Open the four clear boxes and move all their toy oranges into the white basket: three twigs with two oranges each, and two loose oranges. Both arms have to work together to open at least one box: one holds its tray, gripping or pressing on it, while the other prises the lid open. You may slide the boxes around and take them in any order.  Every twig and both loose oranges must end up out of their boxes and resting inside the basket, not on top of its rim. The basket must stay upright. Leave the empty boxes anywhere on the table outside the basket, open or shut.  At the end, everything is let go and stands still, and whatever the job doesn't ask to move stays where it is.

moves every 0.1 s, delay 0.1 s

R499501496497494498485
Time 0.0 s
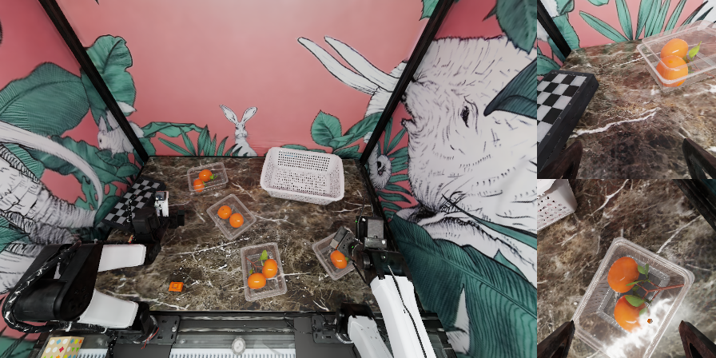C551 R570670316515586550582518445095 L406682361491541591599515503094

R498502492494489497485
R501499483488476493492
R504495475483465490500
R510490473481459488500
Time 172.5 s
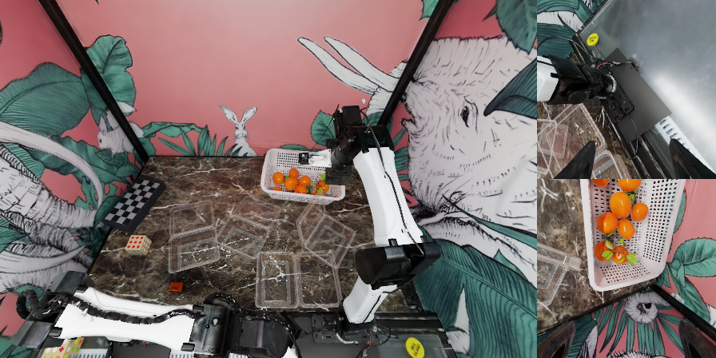C551 R554628365503587549506451587094 L521661249571570488448538423070

hold
hold
hold
hold
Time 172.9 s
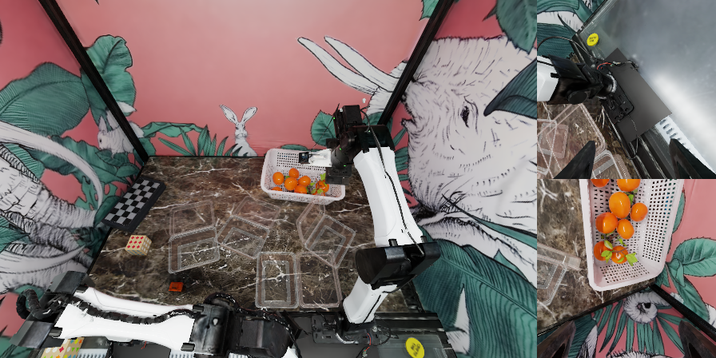C551 R554628365503587549506451587094 L521661249571570488448538423070

hold
hold
hold
hold
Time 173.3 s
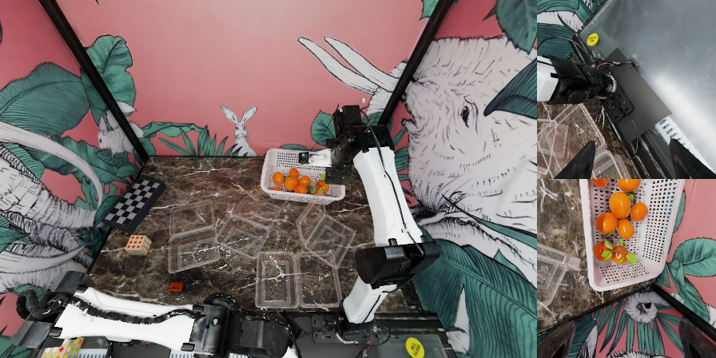C551 R554628365503587549506451587094 L521661249571570488448538423070

hold
hold
hold
hold
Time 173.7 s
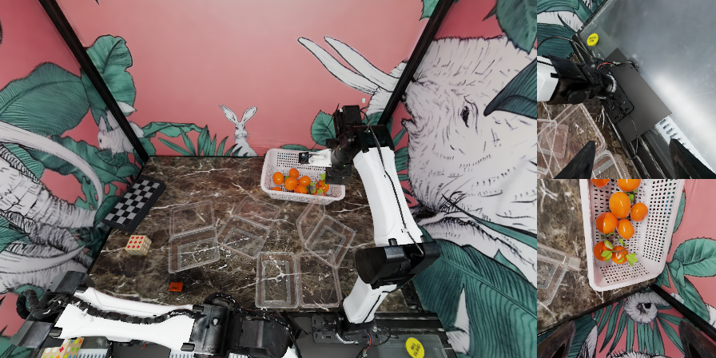C551 R554628365503587549506451587094 L521661249571570488448538423070

hold
hold
hold
hold
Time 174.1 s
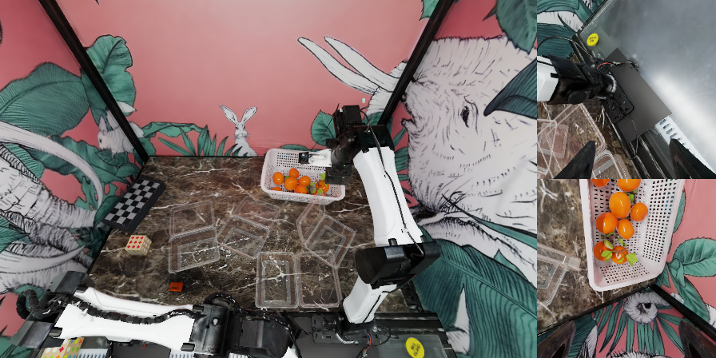C551 R554628365503587549506451587094 L521661249571570488448538423070

done
